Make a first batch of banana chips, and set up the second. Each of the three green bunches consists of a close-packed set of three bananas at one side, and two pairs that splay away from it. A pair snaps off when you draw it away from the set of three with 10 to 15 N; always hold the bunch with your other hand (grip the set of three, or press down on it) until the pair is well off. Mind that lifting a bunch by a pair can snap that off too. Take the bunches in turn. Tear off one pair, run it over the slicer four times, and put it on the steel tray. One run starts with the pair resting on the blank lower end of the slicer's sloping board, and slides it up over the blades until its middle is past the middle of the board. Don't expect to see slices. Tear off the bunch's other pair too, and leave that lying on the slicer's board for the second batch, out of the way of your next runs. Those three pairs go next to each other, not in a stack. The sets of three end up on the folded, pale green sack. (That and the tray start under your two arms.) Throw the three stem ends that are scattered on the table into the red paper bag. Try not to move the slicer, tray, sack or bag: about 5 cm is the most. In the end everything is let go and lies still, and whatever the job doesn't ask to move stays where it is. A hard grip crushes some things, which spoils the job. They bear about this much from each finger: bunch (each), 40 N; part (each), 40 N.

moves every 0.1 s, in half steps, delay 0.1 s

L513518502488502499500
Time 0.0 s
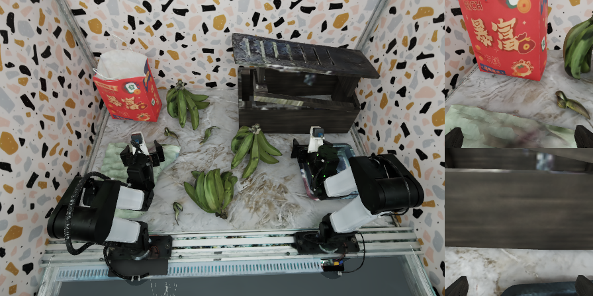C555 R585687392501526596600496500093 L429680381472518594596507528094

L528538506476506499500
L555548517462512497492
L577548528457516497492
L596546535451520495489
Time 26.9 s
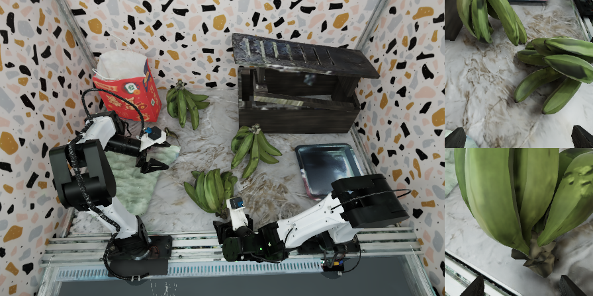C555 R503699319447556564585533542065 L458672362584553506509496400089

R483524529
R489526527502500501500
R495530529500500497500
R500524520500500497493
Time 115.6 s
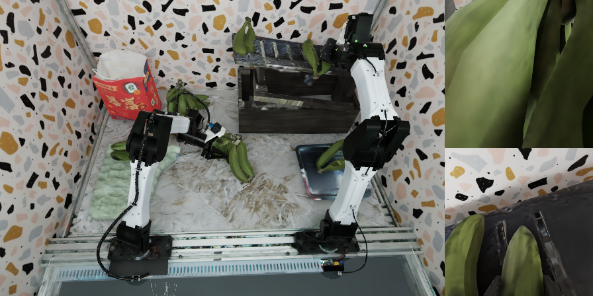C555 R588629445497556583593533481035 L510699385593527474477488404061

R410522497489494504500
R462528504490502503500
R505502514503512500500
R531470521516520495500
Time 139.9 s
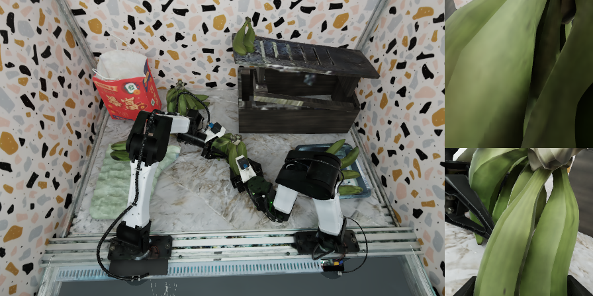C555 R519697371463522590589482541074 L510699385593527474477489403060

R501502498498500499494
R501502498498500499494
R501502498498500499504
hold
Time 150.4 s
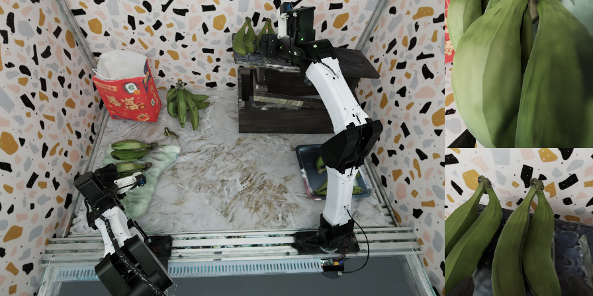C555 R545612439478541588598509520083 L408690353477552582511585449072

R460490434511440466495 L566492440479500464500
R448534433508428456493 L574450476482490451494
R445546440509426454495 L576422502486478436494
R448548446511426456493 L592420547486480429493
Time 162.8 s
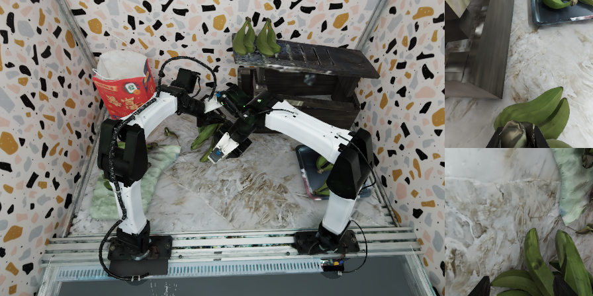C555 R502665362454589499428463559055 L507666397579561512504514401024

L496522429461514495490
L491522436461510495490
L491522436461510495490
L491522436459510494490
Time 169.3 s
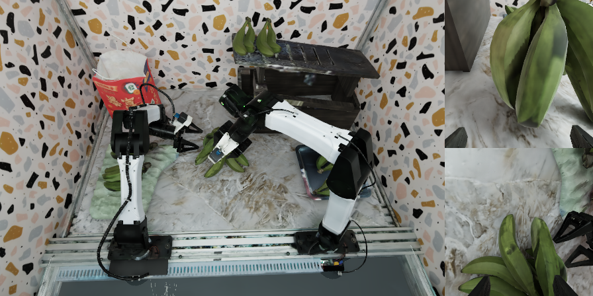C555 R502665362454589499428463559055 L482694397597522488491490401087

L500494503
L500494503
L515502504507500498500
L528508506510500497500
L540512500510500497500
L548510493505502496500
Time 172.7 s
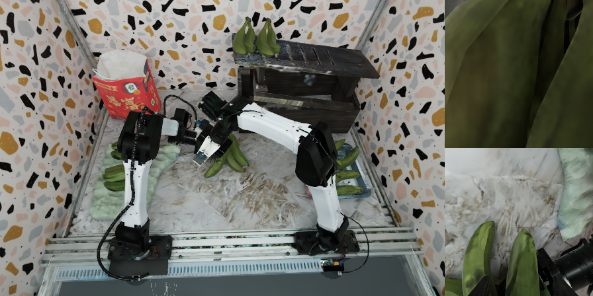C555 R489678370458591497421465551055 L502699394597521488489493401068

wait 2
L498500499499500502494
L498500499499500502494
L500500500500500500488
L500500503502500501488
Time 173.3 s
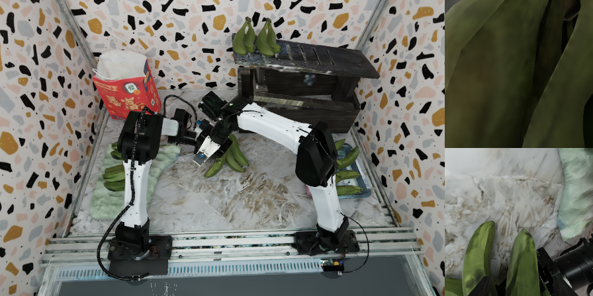C555 R489678370458591497421465551055 L502699393597521488489492401062

L500500503502500501488
L500500503502500501488
L500500503503500500494
L500500503503500500494
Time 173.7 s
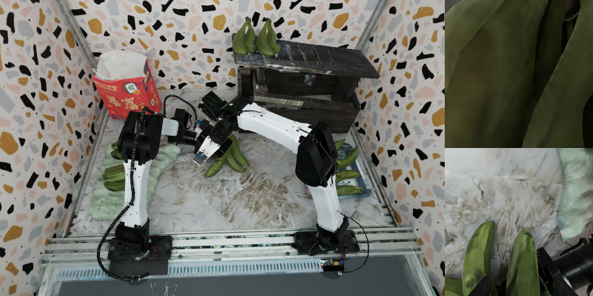C555 R489678370458591497421465551055 L502699393597521488489492401061

L500500503503500500494
L500500503502500501504
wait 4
R494512511
R488524519503498500500
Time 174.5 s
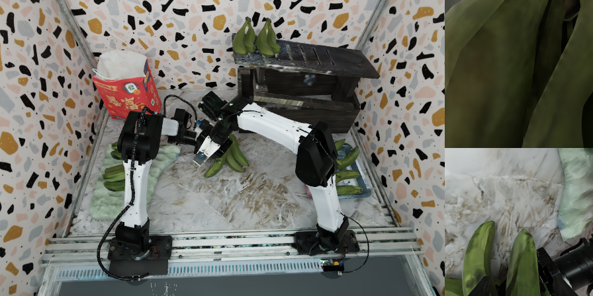C555 R488678370458591497421465551055 L502699393597521488489492401061

R485542529
R487552533502498497500
R494548531502498497495
R501536531501500498495
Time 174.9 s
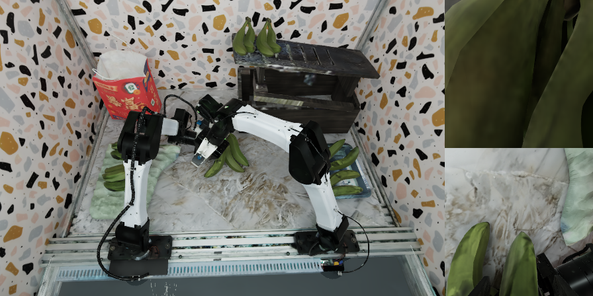C555 R486686373460591496419467549053 L502699393597522488489492401061

R506518525501502498492
R505506516502502501494
R506504512
R507506510
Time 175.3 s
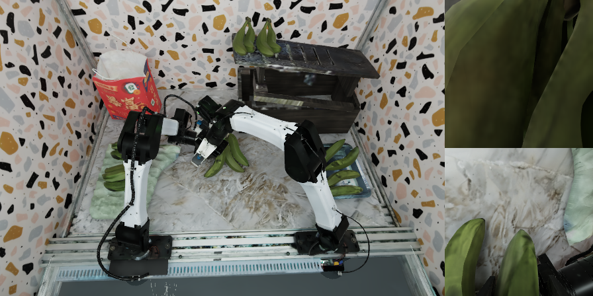C555 R486688374460591497419466549045 L502699393597522488489492401061

R507506510
R507506510
R506504509500502500494
R505506506500502500494
R504504505500502500493
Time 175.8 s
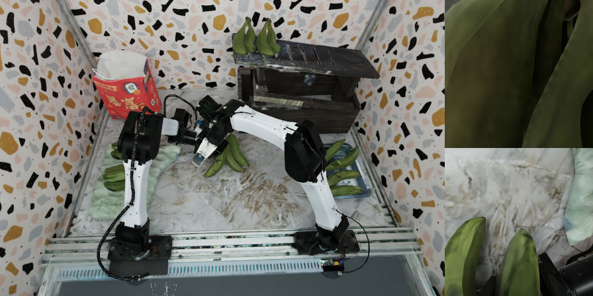C555 R486688375460592496419466548043 L502699393597522488489492401061

R502504507
R500504507
R500504507
R498502509
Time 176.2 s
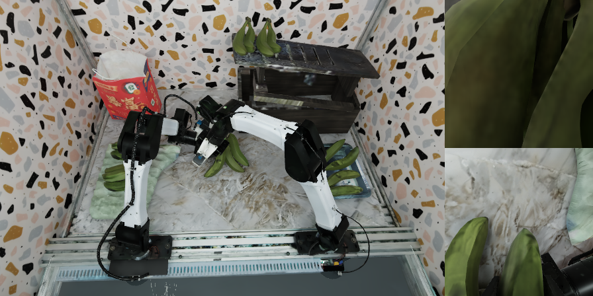C555 R487688374460592496419467548038 L502699393597522488489492401061

R498502509
R498502509502502501494
R498502509503502500494
R498502509503502500489
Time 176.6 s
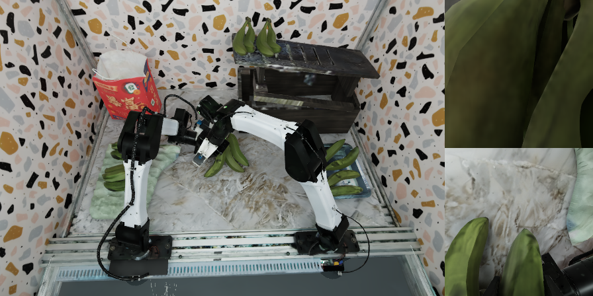C555 R487688374460592495419467549037 L502699393597522488489492401061

R498502509503502500494
R498502509503502500489
R498502509503502500494
R498502509503502500494
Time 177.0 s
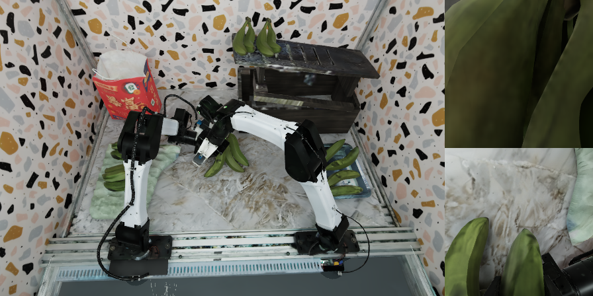C555 R487688374460592495419467549036 L502699393597522488489492401061

R497502508503502500494
R497502508502502501504
R498502506
R498502506
R498502506
R496502505
R496502505
R498502506
R496502505
R498502506
R498502506
R496502505
R498502506
R516502479491500496500
R533502453481500488500
R556502420469498481500
R580500388457498475500
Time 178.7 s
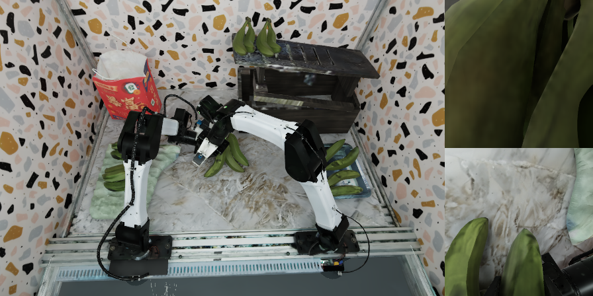C555 R487688374460591496420467549036 L502699393597522488489492401061

R601496363447498467500
R621496338436498459500
R621462331440498460500
R612426339452500464500 L497504498
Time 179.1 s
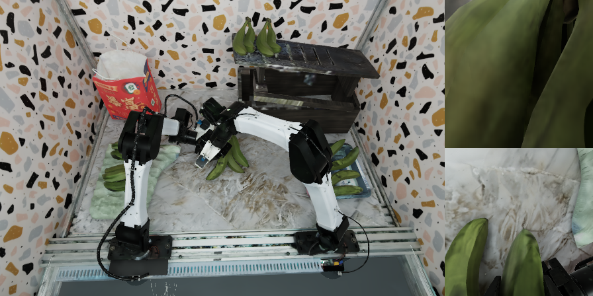C555 R490689371460591492420470551036 L503699393597521487488493401061

R580398358468496476500 L497504498
R539372392488494496500 L496504499
R517386418496492505500 L497504498
R515412431494492505500 L497504498
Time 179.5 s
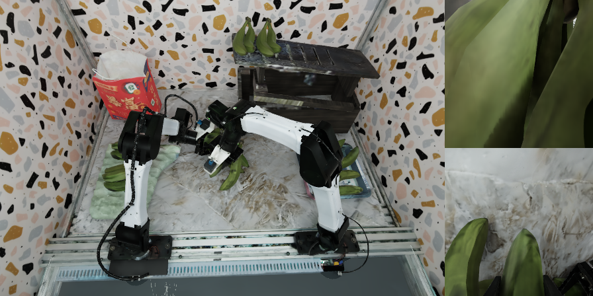C555 R500683360470594484419484556036 L503699393597521487488493401061

R516434436490492500500 L497504498
R517444438488492499500 L497504498
R516444439490492500500 L497504498
R515444441490492500500 L497504498
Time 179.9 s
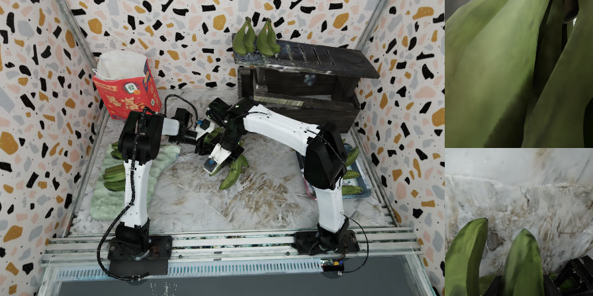C555 R500680359470594484419483556036 L503699393597521487488494401060

R515446444490492500500 L497504498
R515454454490494500500 L497504498
R515472466490498500500 L497504498
R515496476490498497500 L497504498
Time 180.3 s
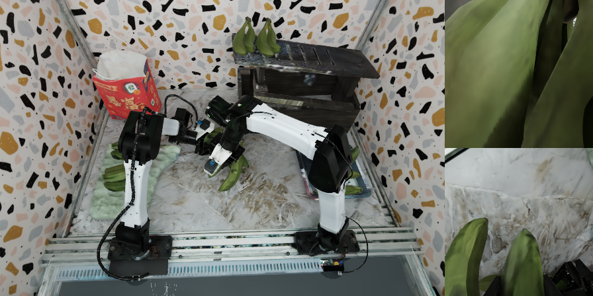C555 R500672354467593483417481553035 L503699393597521487488494401060

R511510486492500494500 L498504499
R508514493494500495500 L498504499
R505512496 L498504499
R501512498 L498504499
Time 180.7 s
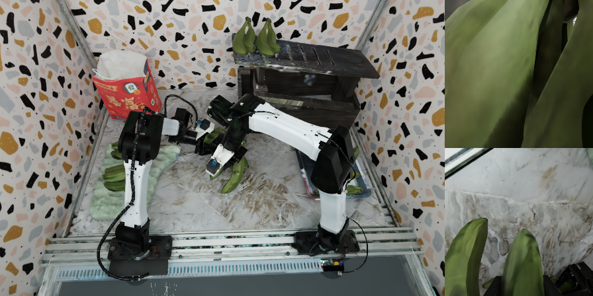C555 R501671352468593480417483553035 L503699393597521487488494401060

R502512501
R502512501
R502512501
R500508503
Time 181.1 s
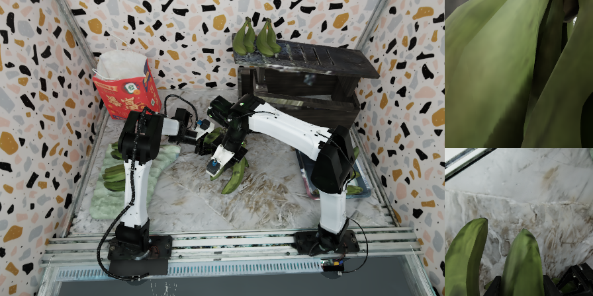C555 R502672352469593479417484554035 L502699393597521487488494401060

R498506503
R498506503
R498506503
R498504503
R498504503
hold
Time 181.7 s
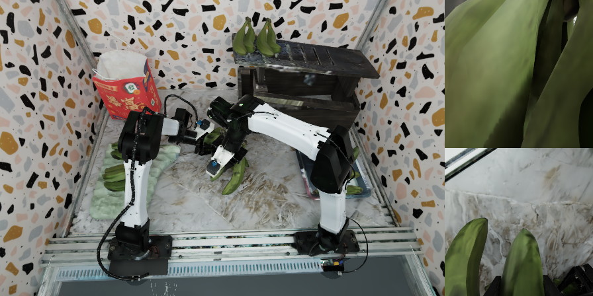C555 R502673352470593479417485554035 L502699393597521487488494401060

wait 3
R514480505496510505500
R527464511490520510500
R554434521484536518500
R579404532482550524500
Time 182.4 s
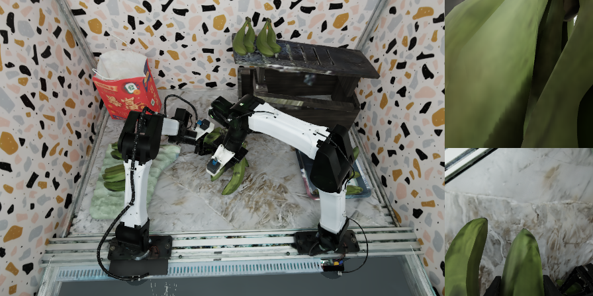C555 R504673354467591477421486560035 L502699393597522488489494401060

R595378540483560529500
R599370538482564534500
R601382536479564534500
R597394534476564532500
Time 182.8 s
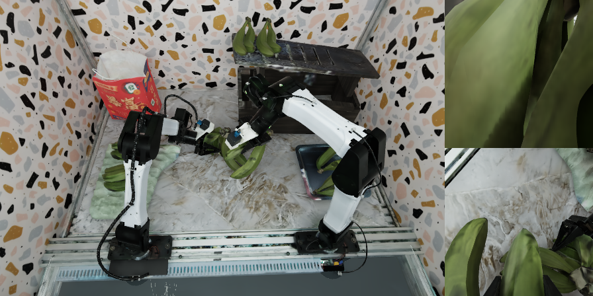C555 R519657363449585485444480580035 L502699393597522488489494401060

R594404539477564533500
R591406542479564534500
R591402546482564537500
R589398548484564538500
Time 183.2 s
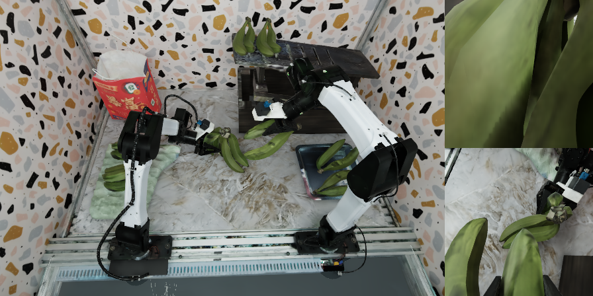C555 R536646373435576499479484597035 L502699393597522488489494401060

R588398552488566539500
R589400555491566538500
R589404558494566538500
R592404565497568538500
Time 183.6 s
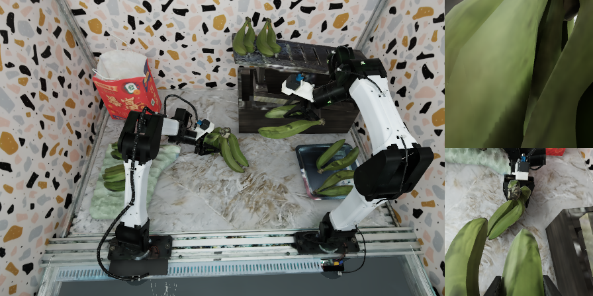C555 R556636385428566521523494597035 L502699393597522488489494401060

R592408570501568536500
R595408577502568534500
R597412581505570534500
R600416586505570534500
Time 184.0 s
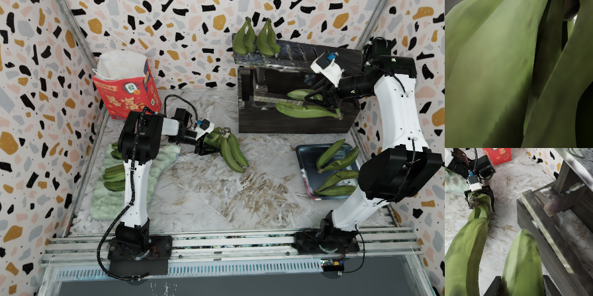C555 R573628396433558545558503582035 L502699393597522488489494401060

R607430591505572534500
R613434596504574531500
R621444602505576526500
R627448607506578522500
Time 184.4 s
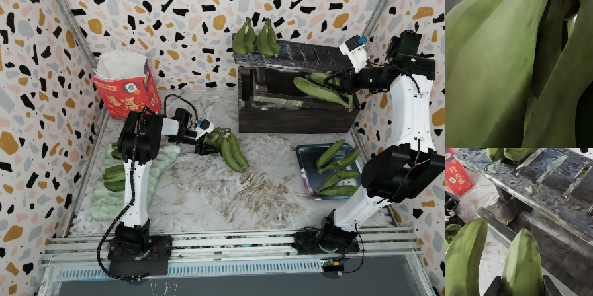C555 R587624406442552563579516559035 L502699393597522488489494401060

R635454607507580520500
R640456606508582519500
R643460606508584516500
R644462604508586513500
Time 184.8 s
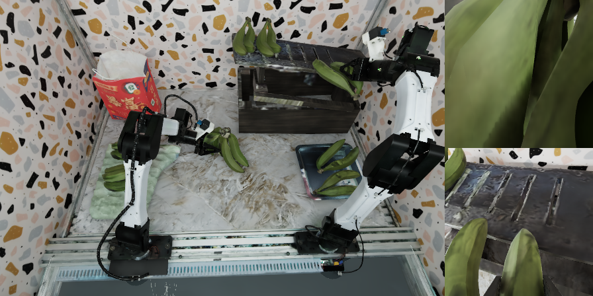C555 R605625420462553576592529526035 L502699393597522488489494401060

R640462604513580510500
R635460600516576505500
R614454584520560500500
R592446570522546497500
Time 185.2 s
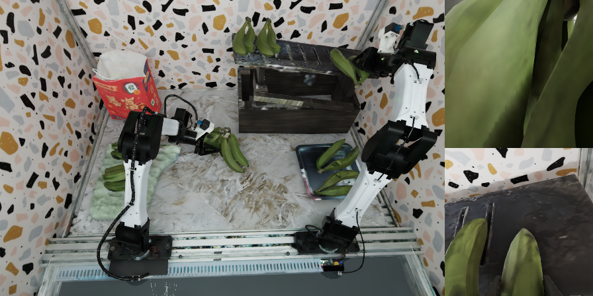C555 R624630437488557582593536488035 L502699393597522488489494401060

R563438543522530494500
R543434523523520493500
R530436510522514491500
R527438508522512491500
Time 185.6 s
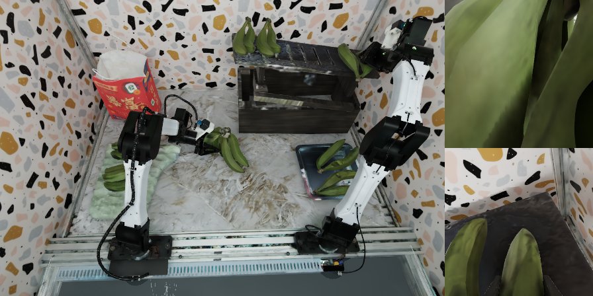C555 R629630441495556583591537481035 L502699393597522488489494401060

R527438508522512491500
R525438507520510490500
R522440507520510490500
R517440508520506490500
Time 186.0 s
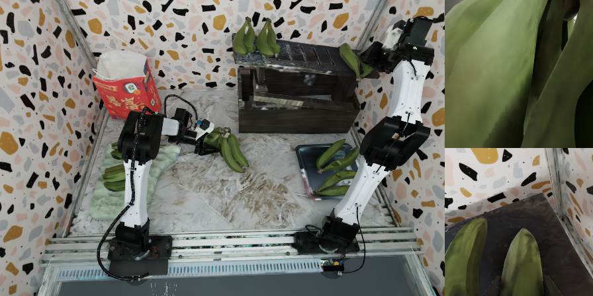C555 R631628441498555584591536478035 L502699393597522488489494401060

R508452509518504493500
R504462505514500495500
R499470502510500497500
R497478498507500498500
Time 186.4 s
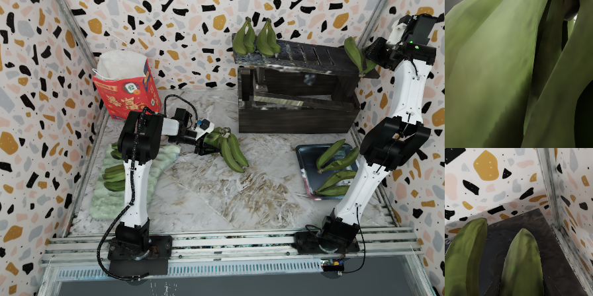C555 R632625443501550586591535479035 L502699393597522488489494401060

R496484495
R496488495
R498498496
R498512499
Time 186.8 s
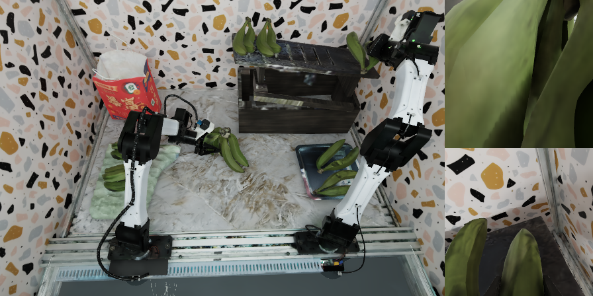C555 R632620442502546589592535480035 L502699393597522488489494401060

R499520502494498501500
R499520502494498501500
R499518502
R499516502
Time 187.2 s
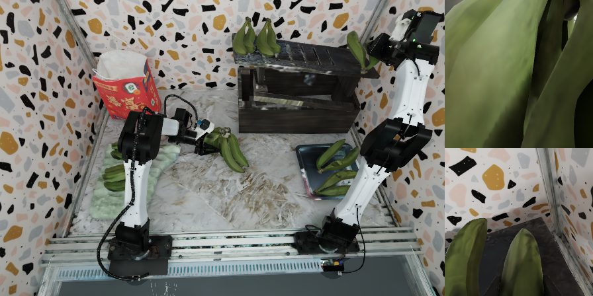C555 R632620442502546589592535480035 L502699393597522488489494401060

R499516502
R499514502
R499514502
R505546514493500500500
R509576527491500498500
